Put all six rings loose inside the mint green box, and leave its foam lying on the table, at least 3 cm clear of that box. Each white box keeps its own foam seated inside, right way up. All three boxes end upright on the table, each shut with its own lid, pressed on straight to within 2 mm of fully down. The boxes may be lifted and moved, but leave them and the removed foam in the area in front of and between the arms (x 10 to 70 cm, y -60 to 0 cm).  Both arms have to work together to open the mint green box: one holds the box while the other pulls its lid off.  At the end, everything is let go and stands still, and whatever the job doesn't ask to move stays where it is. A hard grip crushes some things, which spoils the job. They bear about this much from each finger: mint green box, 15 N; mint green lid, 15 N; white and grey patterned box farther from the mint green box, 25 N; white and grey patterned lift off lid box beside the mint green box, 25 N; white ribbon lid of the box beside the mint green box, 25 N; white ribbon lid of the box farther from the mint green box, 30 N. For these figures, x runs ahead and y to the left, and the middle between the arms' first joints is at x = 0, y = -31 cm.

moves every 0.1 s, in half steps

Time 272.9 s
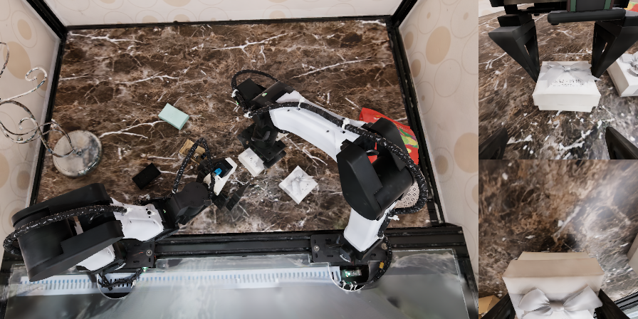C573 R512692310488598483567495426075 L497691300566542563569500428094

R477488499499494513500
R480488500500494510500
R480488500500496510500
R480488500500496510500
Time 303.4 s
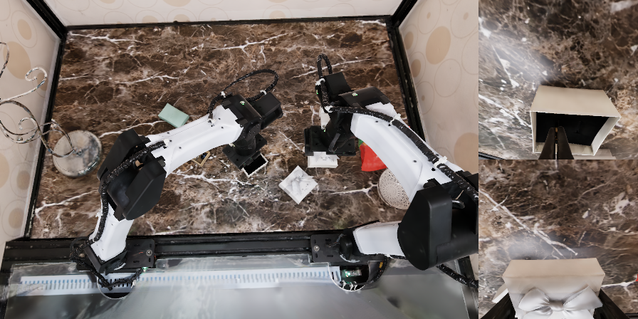C573 R555683312500600499600500499075 L505696308506599492574501567002

L503506493537498537500
L497502503541496538500
L490508508534494534500
L479520507525492531500
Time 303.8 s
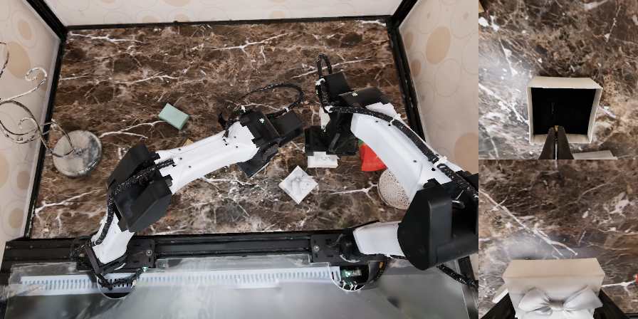C573 R555683312500600499600500499075 L508692307494599511576497565002

L477526505506492517500
L479524507491494504500
L483518506477496491500
L486512501470498482500
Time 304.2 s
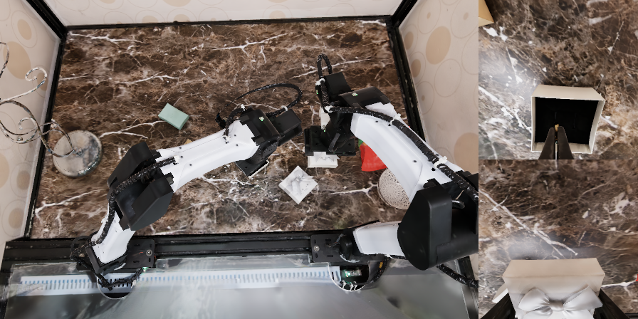C573 R555683312500600499600500499075 L506693309493599509573499568002

L492502493472500486500
L501488485481504488500
L508486482488504492500
L509486484492504493500
